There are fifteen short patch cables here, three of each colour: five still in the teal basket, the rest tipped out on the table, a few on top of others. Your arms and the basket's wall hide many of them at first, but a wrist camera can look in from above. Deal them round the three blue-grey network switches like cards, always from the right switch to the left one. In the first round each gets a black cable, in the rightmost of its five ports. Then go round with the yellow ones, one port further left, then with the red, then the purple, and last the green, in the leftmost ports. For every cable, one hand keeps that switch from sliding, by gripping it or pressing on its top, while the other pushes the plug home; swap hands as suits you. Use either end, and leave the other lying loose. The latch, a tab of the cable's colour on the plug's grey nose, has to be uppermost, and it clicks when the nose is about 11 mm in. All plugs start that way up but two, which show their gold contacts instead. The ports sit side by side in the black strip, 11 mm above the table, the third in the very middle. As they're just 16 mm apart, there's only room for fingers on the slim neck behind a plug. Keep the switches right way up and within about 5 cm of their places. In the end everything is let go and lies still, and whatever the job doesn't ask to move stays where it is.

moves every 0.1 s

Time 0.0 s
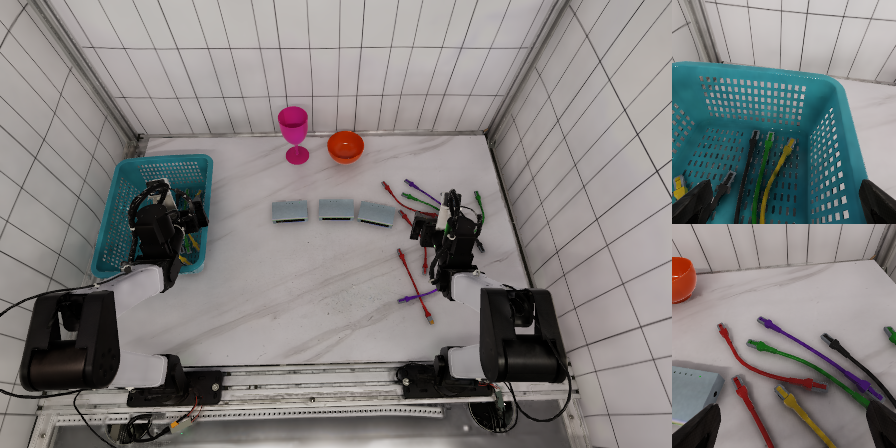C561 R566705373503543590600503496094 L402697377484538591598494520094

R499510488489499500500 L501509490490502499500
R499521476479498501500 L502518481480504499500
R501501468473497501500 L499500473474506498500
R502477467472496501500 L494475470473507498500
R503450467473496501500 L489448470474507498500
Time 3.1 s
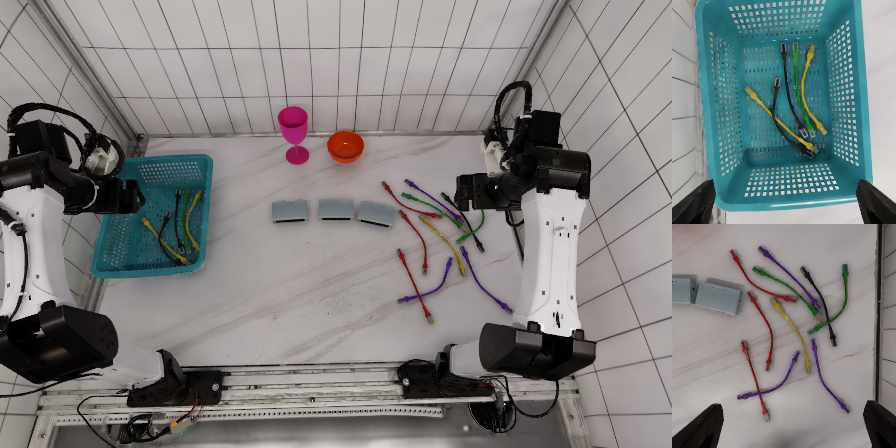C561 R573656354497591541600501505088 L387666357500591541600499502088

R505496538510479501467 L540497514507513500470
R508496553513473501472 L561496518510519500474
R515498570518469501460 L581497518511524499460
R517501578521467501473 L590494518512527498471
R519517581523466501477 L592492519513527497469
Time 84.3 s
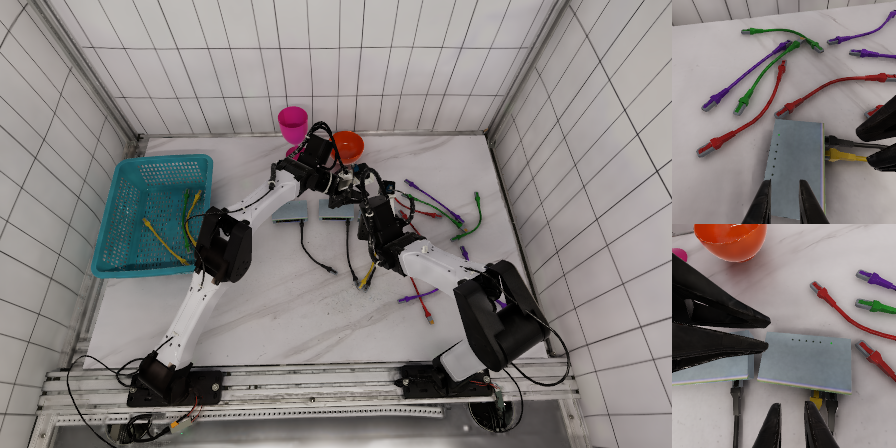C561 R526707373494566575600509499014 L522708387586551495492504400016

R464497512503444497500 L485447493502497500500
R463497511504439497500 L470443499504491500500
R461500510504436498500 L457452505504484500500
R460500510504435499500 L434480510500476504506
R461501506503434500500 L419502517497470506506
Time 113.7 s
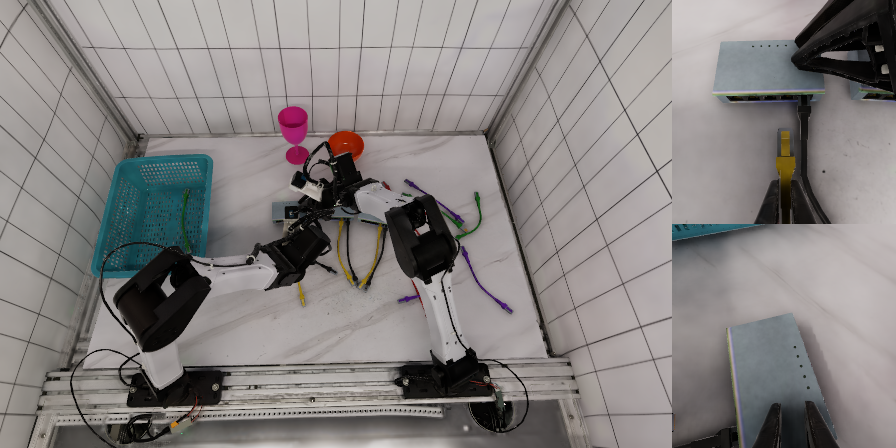C561 R475720388421560514517499599015 L474719361494571571600501508006

R503510496497501497500
R504510496497501497500
R504510497497501497500
R504510497497501497500
R503510496497501497500
R503510496497501497500
R504510497497501497500 L500500502
R504510497497501497500 L501501504
R504510497497501497500 L502505510
R503510496497501497500 L503509514501500500495
R503510496497501497500 L503512518
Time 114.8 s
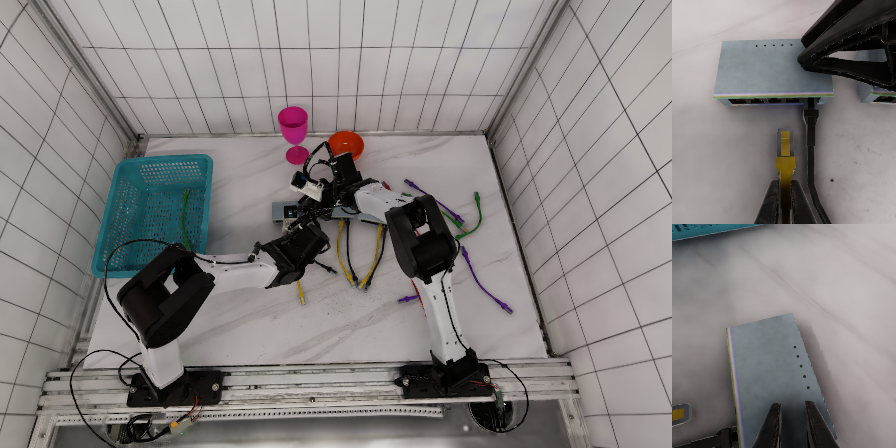C561 R475720388421560514517499599015 L472722363492571570600502509006

R504510496497501497500 L504510519
R504510497497501497500 L507505517
R504510497497501497500 L508502514501501498495
R504510497497501497500 L510500510
R503510496497501497500 L510499507500501497495
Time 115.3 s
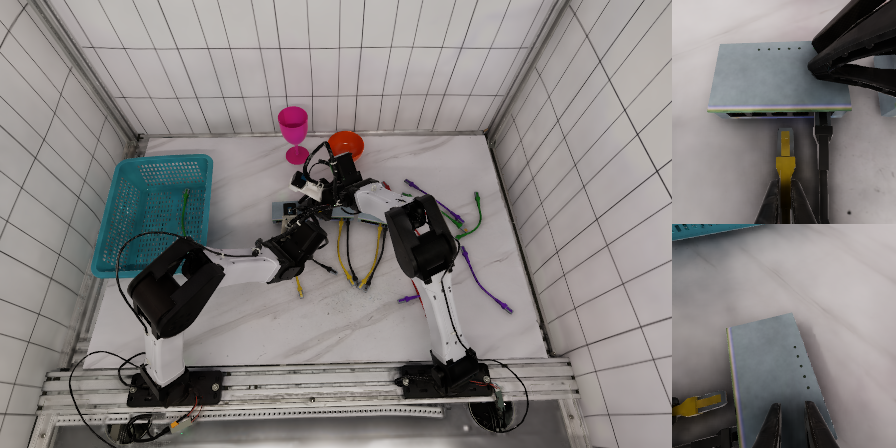C561 R475720388421560514517499599015 L471725367491570571599503510006

R503510496497501497500 L509499505500501497495
R504510496497501497500 L509499504
R504510497497501497500 L509499504
R504510497497501497500 L508499504
R504510497497501497500 L507499503
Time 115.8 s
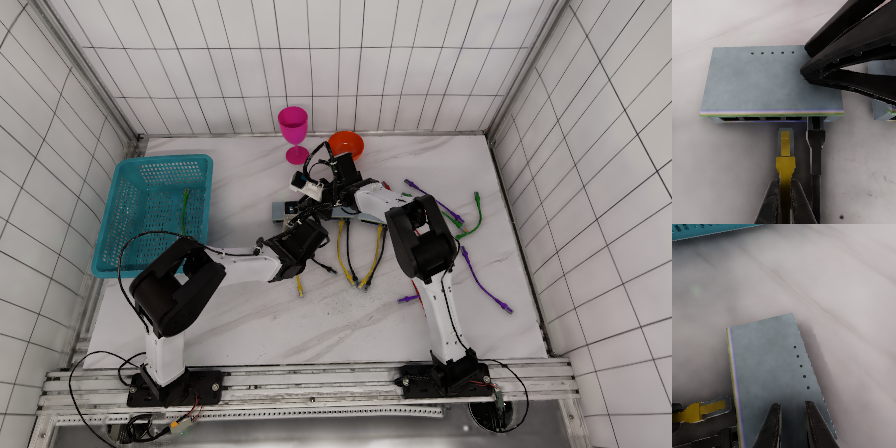C561 R475720388421560514517499599015 L472725367492570571600502509006

R503510496497501497500 L504500502
R503510496497501497500 L502500501
R504510497497501497500
R504510497497501497500
R504510497497501497500
R503510496497501497500
R503510496497501497500 L500500501
R504510496497501497500 L500500502
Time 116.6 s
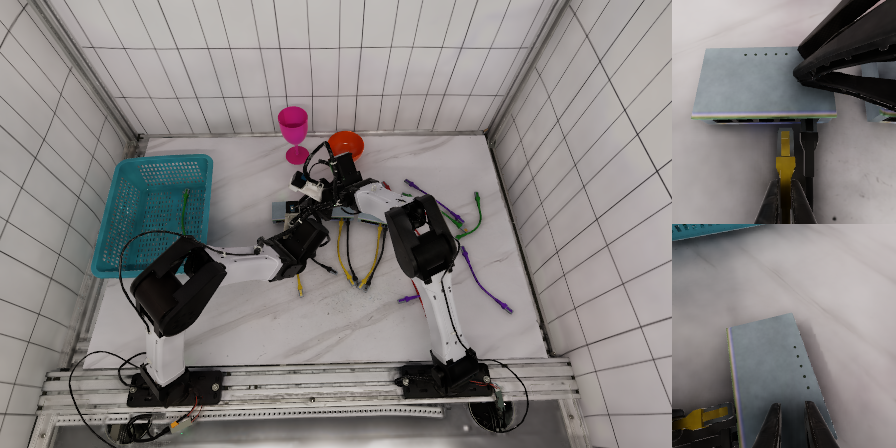C561 R475720388421560514517499599015 L473725368493570571600501509006

R504510497497501497500 L500500504
R504510497497501497500 L500500505
R504510497498501497500 L500501505
R503510496498501497500 L500501504
R503510496497501497500 L499501502
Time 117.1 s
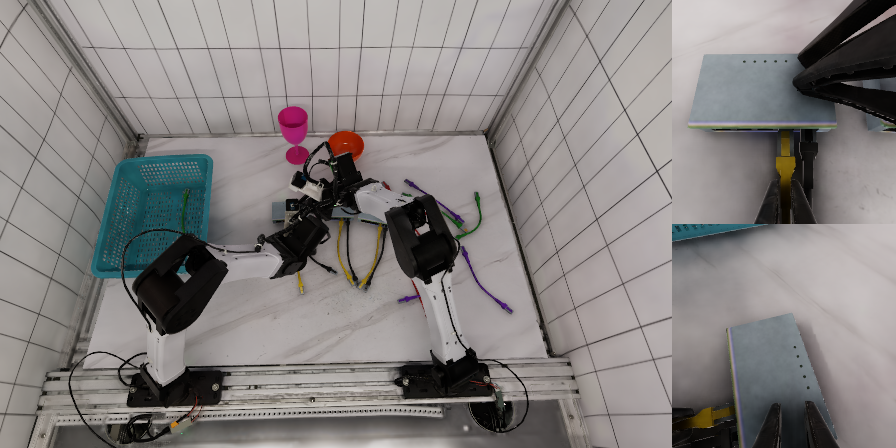C561 R475720388421560514517499599015 L473725370493570571600500509006

R504510497497501497500
R504510497497501497500
R504510497497501497500
R504510496497501497500
R503510496497501497500
R503510496497501497500
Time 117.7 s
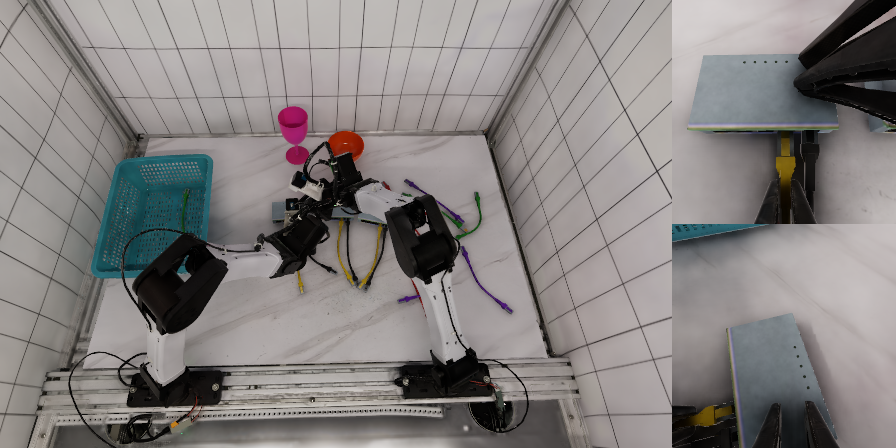C561 R475720388421560514517499599015 L473725370493571571600501509006

R504510497497501497500
R504510497497501497500
R504510497497501497500
R504510496497501497500
R503510496497501497500
R503510496497501497500
R504510497497501497500
R504510497497501497500
R504510497497501497500
R504510496497501497500 L500500502
R503510496497501497500 L500500504
R503510496497501497500 L500499506500501500495
R504510497497501497500 L500499508
R504510497497501497500 L499499509
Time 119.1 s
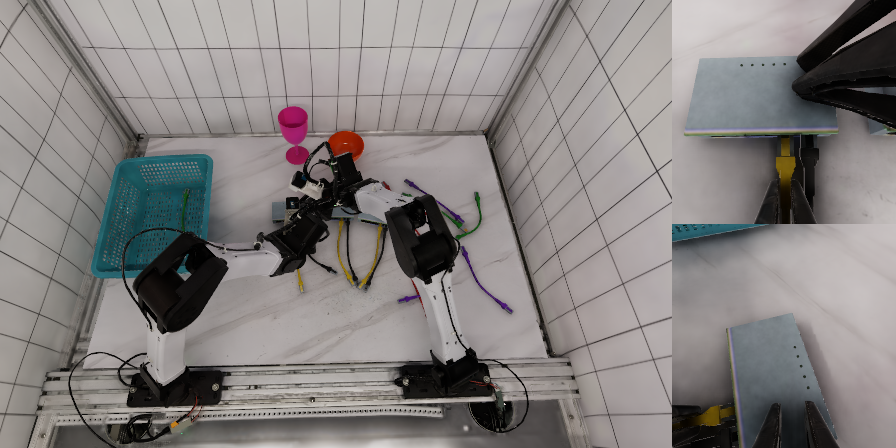C561 R475720388421560514517499599015 L473725371494571570600501508006

R504510497497501497500 L499499508
R503510496497501497500 L499499506
R504510496497501497500 L499499505
R504510497497501497500 L499498504
R504510497498501497500 L500499503
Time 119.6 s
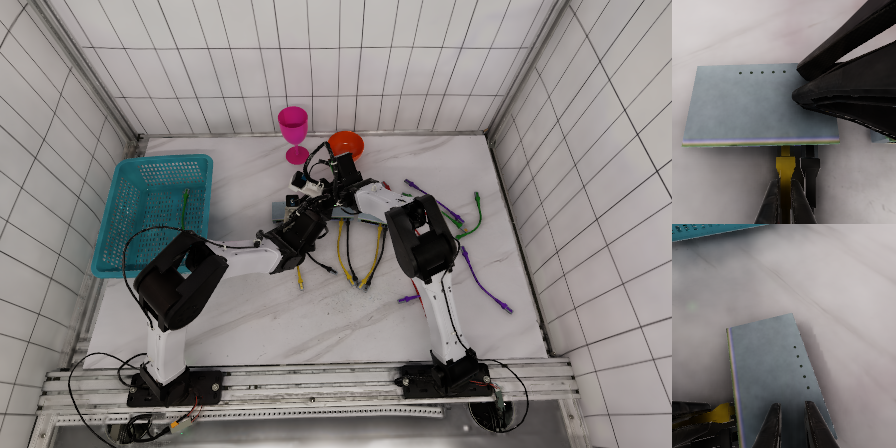C561 R475720388421559514517499599015 L473725372494571570600501507006

R504510496497501497500 L499499502
R504510496497501497500 L500499502
R504510497497501497500 L500499502
R504510497497501497500 L500499502
R504510496497501497500 L500499502
R503510496497501497500 L500499502
R503510496497501497500 L500499502
R504510497497501497500 L500499502
R504510497497501497500 L500499502
R504510497497501497500 L500499502
R503510496497501497500 L500499501501499500514
R503510496497501497500 L500499500501499500506
R504510496497501496500
R504511495497501496500 L499503494
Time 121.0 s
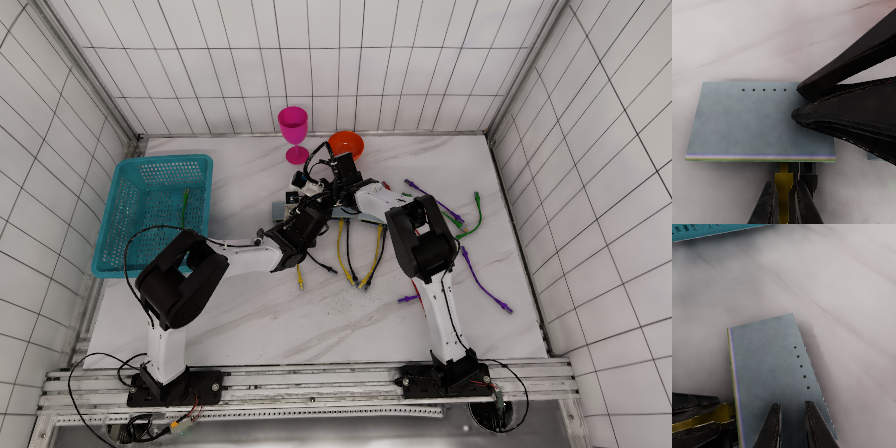C561 R475720388421559514517499598015 L473723375493568573600500510012

R505506493495501495500 L499500492498501500500
R506502491493501495500 L500494491498501499500
R505485493494501495500 L502477493501501496500
R503468495495501496500 L503459495505501493500
R501460499498501497500 L505448496507502491500
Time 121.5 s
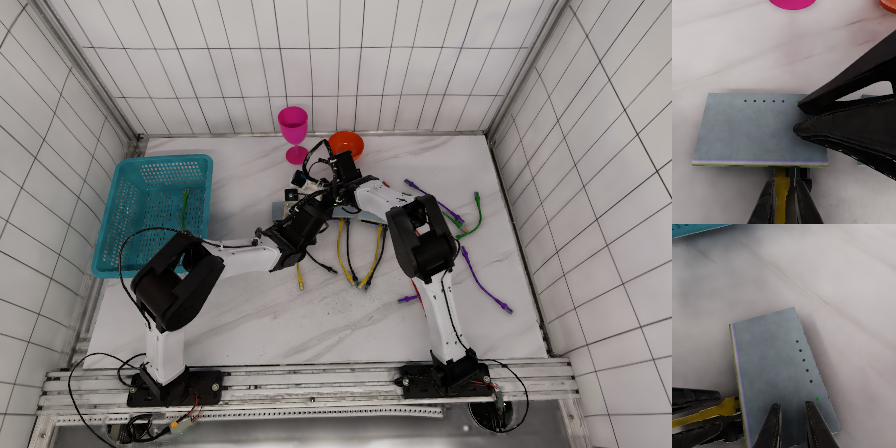C561 R476720387424564512519504598015 L474718376495565576599496510012

R498452503502500500500 L504446496507502491500
R495453505505499502500 L502465494504502494500
R493453507508499505500 L501483492500502497500
R492454509510499506500 L500495491
R491453510511499507500 L500497491
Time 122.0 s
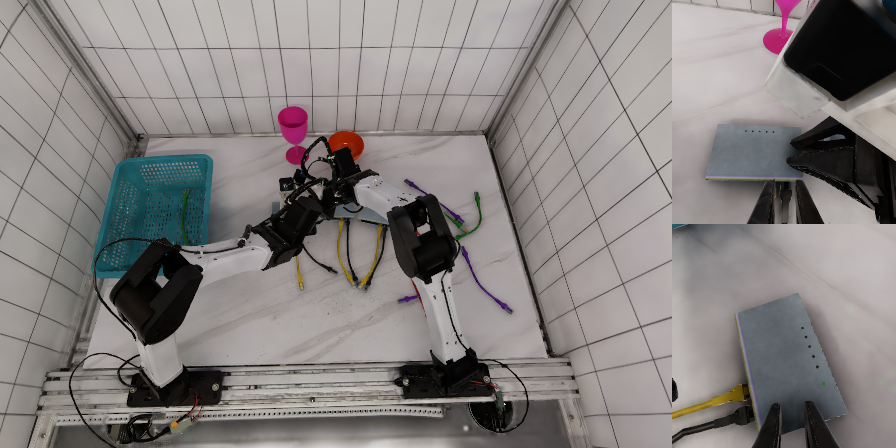C561 R478720386427568508520509598015 L475707377499560580599489509012

R491453510511498507500 L500497491
R491453510511498507500 L500497491
R491455510511498507500 L500497491
R490456511511499507500 L500497492
R490461510510499506500 L501499493
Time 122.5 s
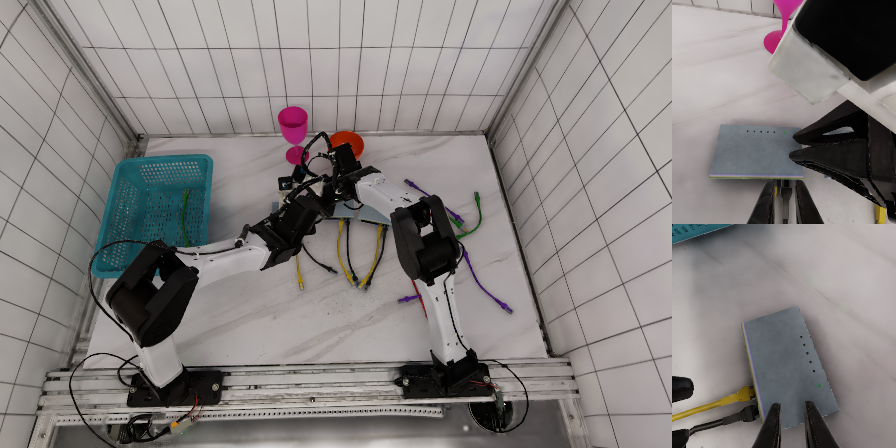C561 R478714387426567511520506598015 L475705377500560580599489509012

R492474508507499505500 L501503493
R494489505504499503500 L506505496498505501500
R497502501 L511503499500509501500
R507505501500503500507 L528498502502522501505
R516505502501506500507 L542496504504534502505
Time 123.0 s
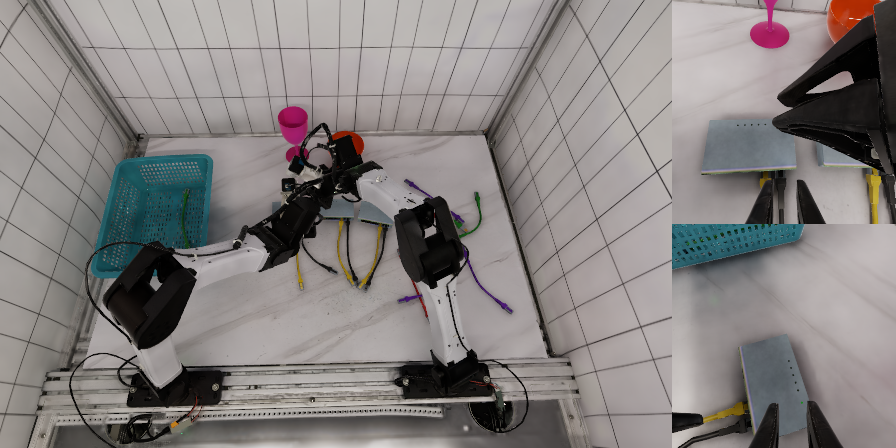C561 R476708389424563515520500598019 L478706375508562578599490498014

R542506498499514498506 L555496505505546502500
R564502497499520496500 L562498505506554502500
R586497498499527494500 L564503506506558503500
R596495501499530493500 L567507507507561502500
R598499497498530493500 L568506506507562501500
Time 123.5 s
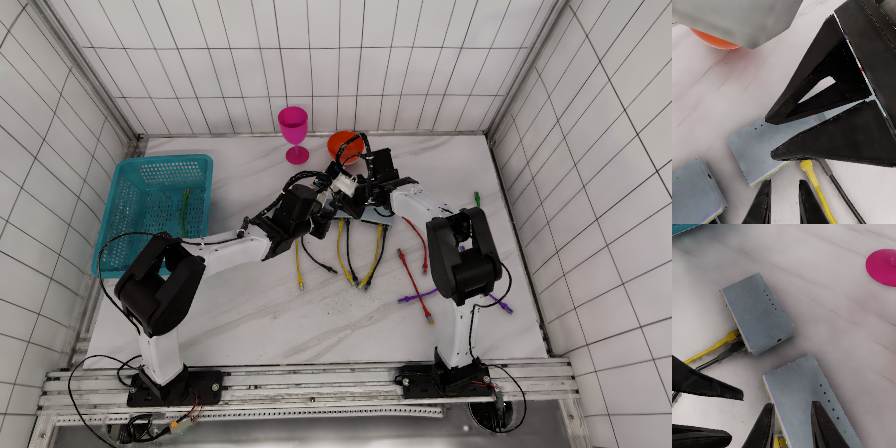C561 R503708385433567531544502590023 L497707377551562560580492440016

R596505492496529493500 L565506502506563499500
R595508489495529493500 L561505505507558498500
R595509488494529493500 L556508507507554497500
R591509492496528494500 L544514509506541497500
R586511493496526494500 L533520509504530497500
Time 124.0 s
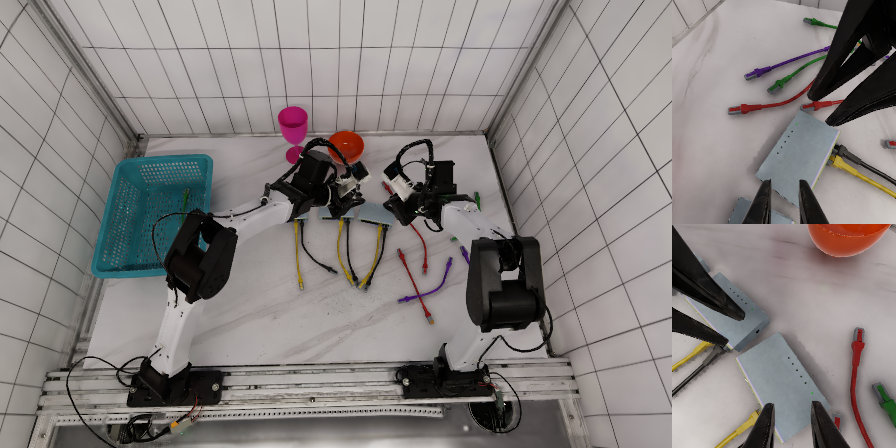C561 R539706383452571551573500569023 L519706385579555526532498405016

R565520493496520496500 L517520501501518499500
R546527493496514497500 L508516499500511499500
R525529492496508498500 L503511497500507499500
R513528493495505498500 L503507501501505499500
R508523495496504498500 L503507503501503499500
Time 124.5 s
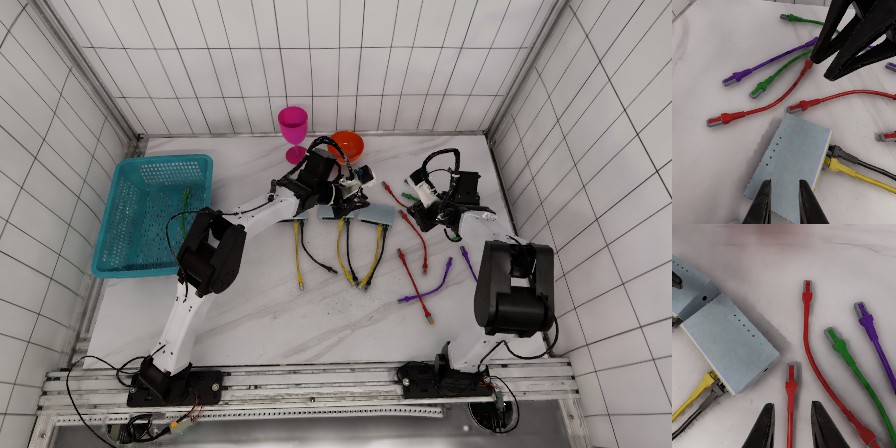C561 R552711381460573556581500558023 L522709385581555517522499402016

R507520496495503498500 L502507503500503499500
R507520495495503498500 L501508503
R507519495495503499500 L500507502
R507519495495503499500 L500504501
R507519495495503499500
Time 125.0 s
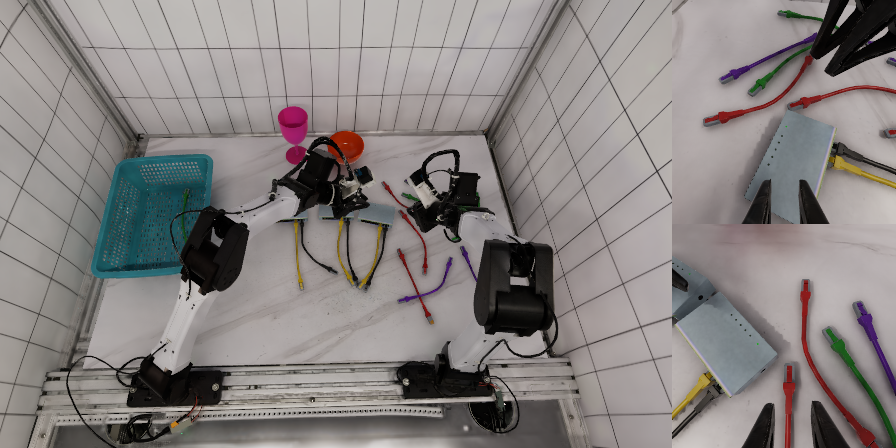C561 R553712381461573556582500558023 L522711385582555515519498402016

R505517494495502499500 L502497500
R504510496497502499500 L501498500
R503503499
R502501500
hold
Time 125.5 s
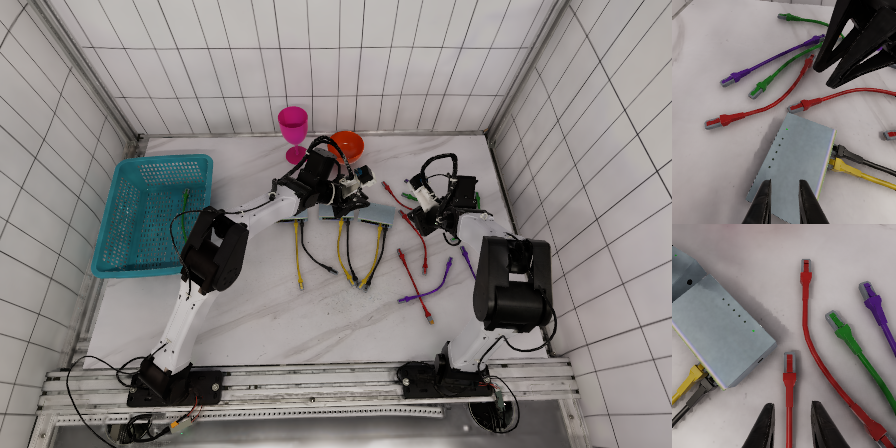C561 R554716380463576554583501556023 L522710386582555515519498402016

hold
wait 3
R498501503501501500500
R496502506502501500500
R494510506
R494516506503500500500
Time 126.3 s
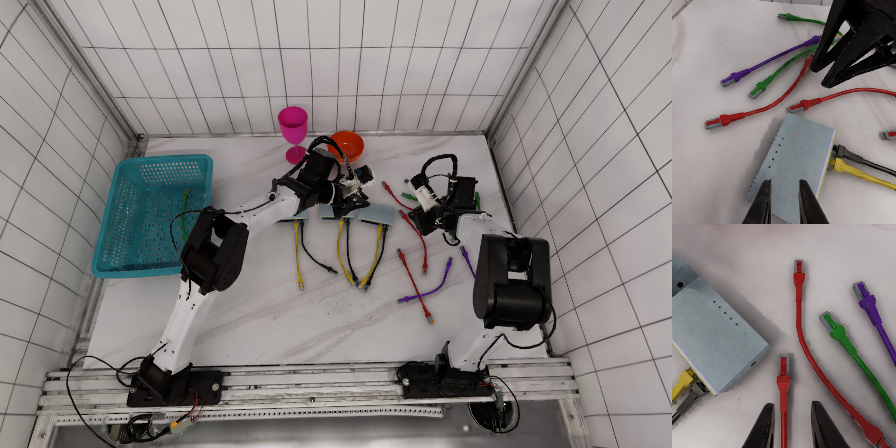C561 R554718381464575555584500555023 L522710386582555515519498402016

R493523502501499500500
R494525500500499500500
R495519500
R495513500500499500500
R495504502
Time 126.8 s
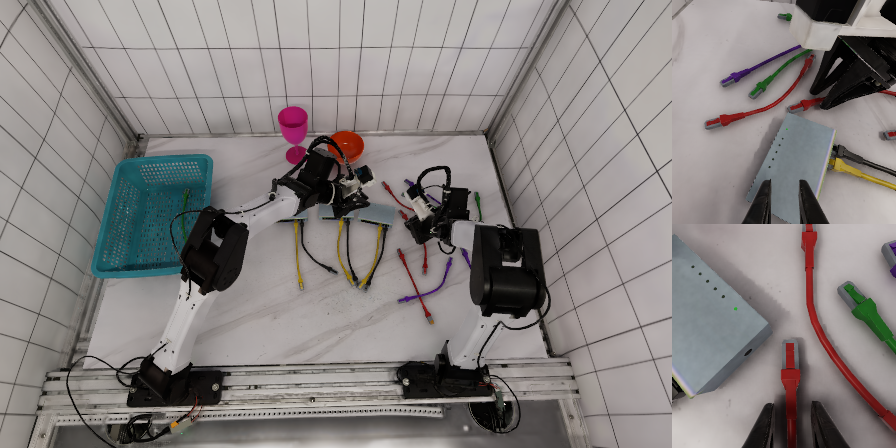C561 R553727380464576553584502554023 L522710386582555515519498402016

R495500503
R496499503
R496499502
R495499502
R495499502
R496499502
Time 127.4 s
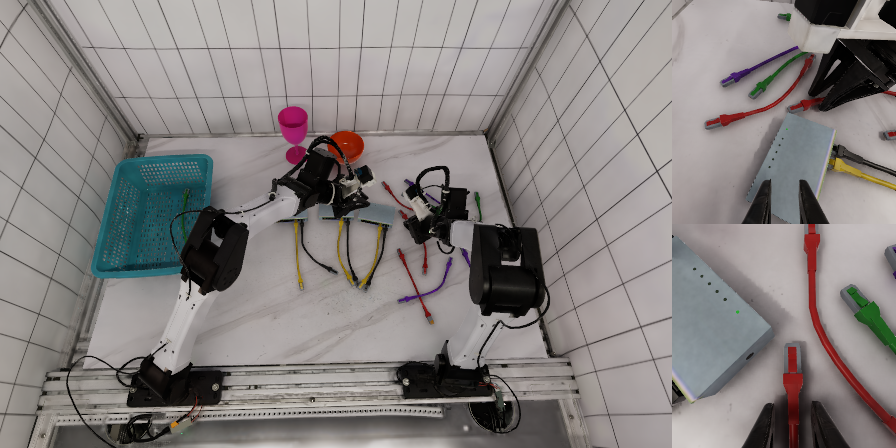C561 R553727380463576554584502555023 L522710386582555515519498402016

R498499502
R500499502
hold
hold
hold
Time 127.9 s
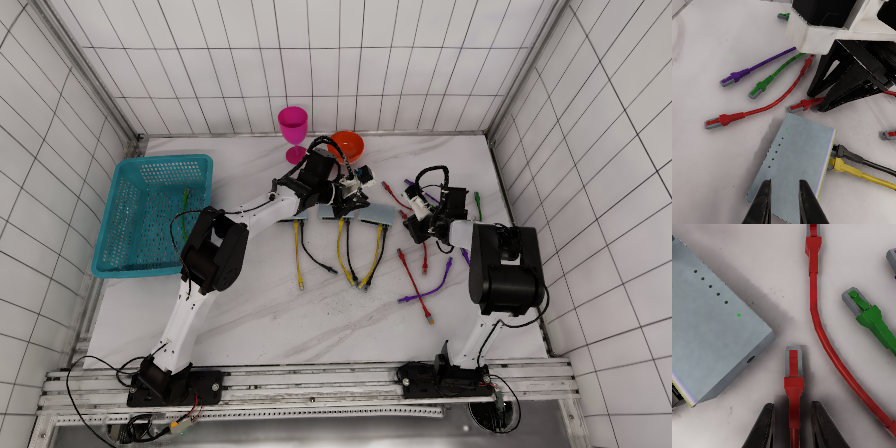C561 R552727380463576554583502555023 L522711386582555515519498402016

hold
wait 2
R500499499500500500476
R499500499500500500476
R500500499500500500491
R500499499500500500495
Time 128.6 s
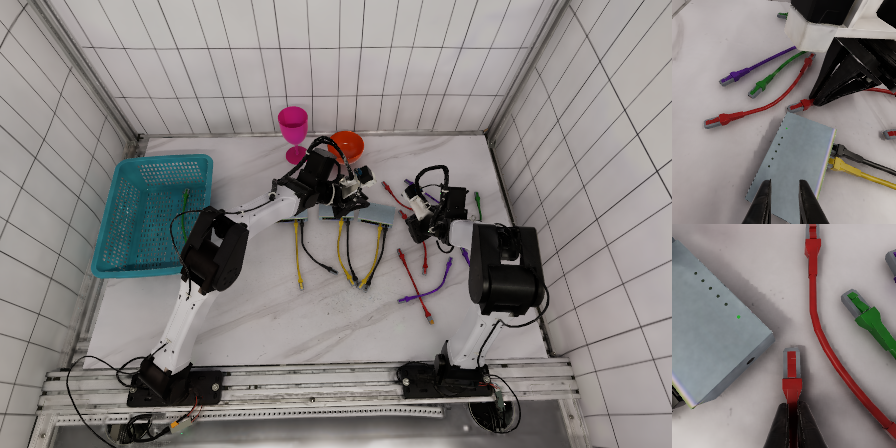C561 R552727380463576554583501555005 L522711386582555515519498402016

R500500498500500500495 L501500501
R500500497499500500495 L501501502501499499500
R499497493496500500495 L501503503
R499493488494500500495 L501505504
R499473486493500500495 L502507504
R499454485493500500495 L502510504
R501431495499506500495 L502515503
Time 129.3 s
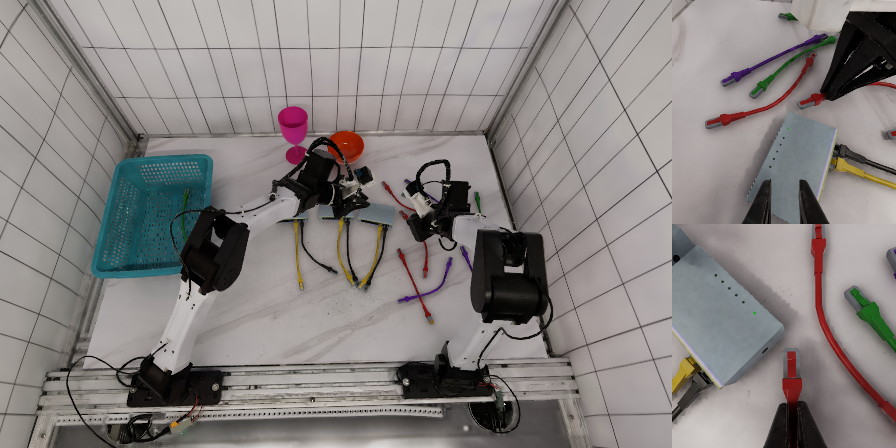C561 R552720378463578550584504555005 L522711386583554516520499402016

R503421503503512499495 L502519503
R497438490503523499495 L502521502
R491458478501532499495 L501521502
R480483456498539500495 L501520502
R477498445497544500495 L501519502
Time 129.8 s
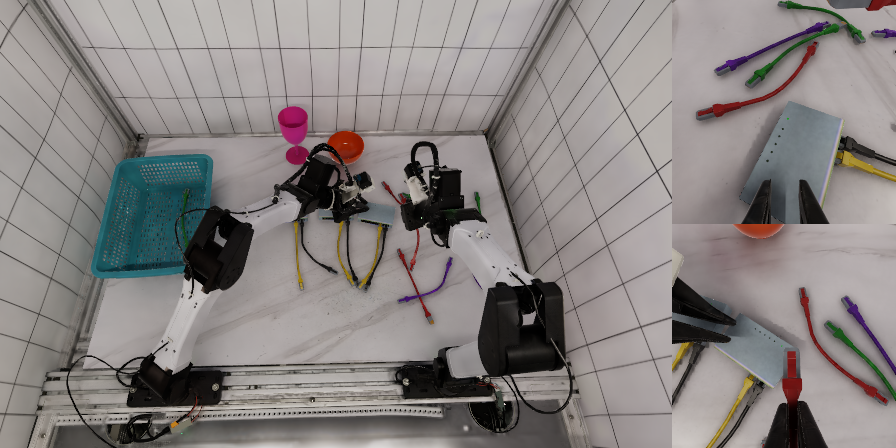C561 R544698372479576562594499534005 L522717386582554516520499402016

R477504439498547500495 L502518502
R480503440500549500495 L502519502
R477500449503545501495 L501518502
R474499456505541502495 L501517502
R475506478507531503495 L501514501
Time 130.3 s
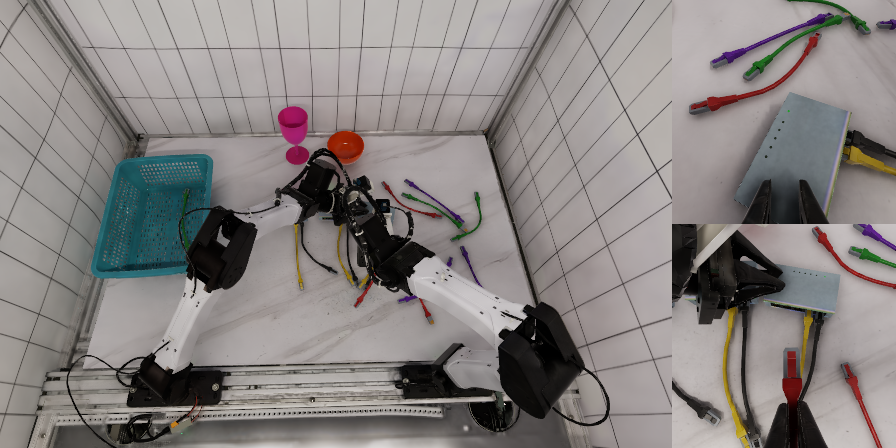C561 R523701349501578563600500498005 L522720386583554516519500402016

R475510500508522503495 L500514501
R492522522508515502495 L500514500
R504529536508511502495 L499514500
R512531538507508501495 L499514500
R519535534504507499495 L499514500
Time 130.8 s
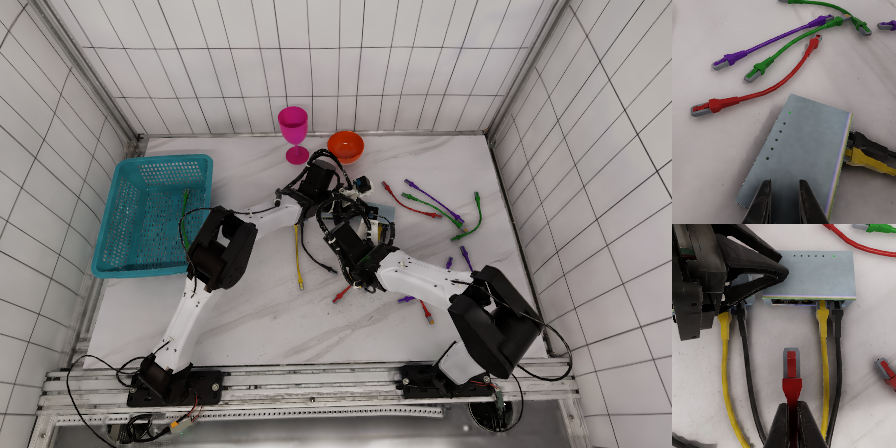C561 R520714354511577563598500482005 L523720386583553517519500402016

R516526523502504498495 L499514499
R511517515502502498495 L499514499498500502500
R507506509 L498514499497500502500
R505502505 L498513498497499503500
R506502502 L498513498497499503500
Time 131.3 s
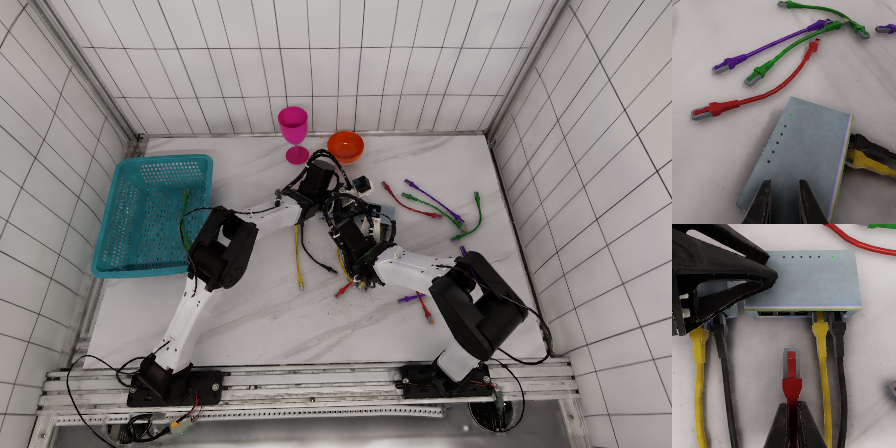C561 R522719359513576564598500481005 L523720386584551516519501402016

R506503501 L497513499497499503500
R507503500 L497513499497499504500
R507503500 L497512499497499504500
R506503500 L497513498497498504500
R504501501 L496512499497498504500
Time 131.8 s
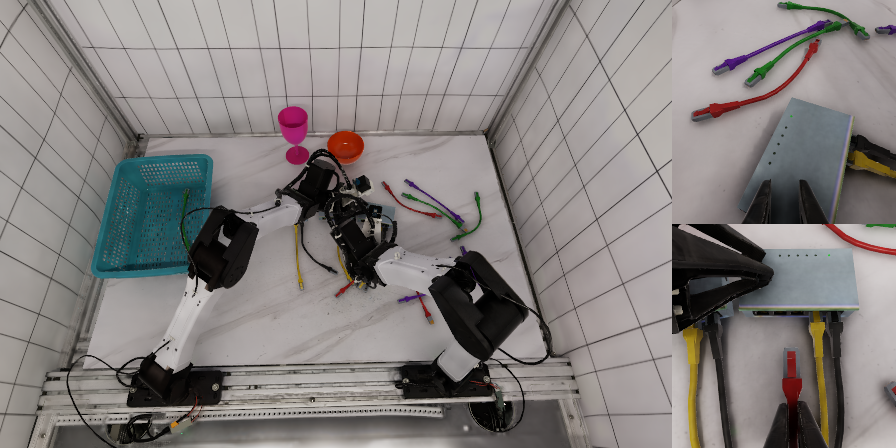C561 R523720359513576564598499480005 L523720387585551516518500402016

R503500501 L496512499497498504500
R502499501 L496512499497498504500
R502499500 L496511499498498503500
L496511499498498503500
L496511499498498503500
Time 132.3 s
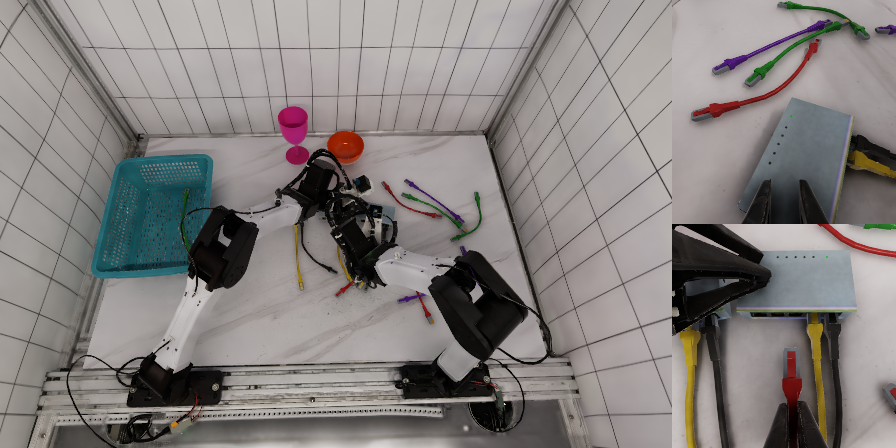C561 R523720359514576564598498480005 L523720387585551516518500402016

L496511499498498503500
L496511499498498503500
L496511499498498503500
R499501502 L496511499498498503500
R498502505501499501495 L496511499498498503500
R500505510 L496511499498498503500
R501508515 L496511499498498503500
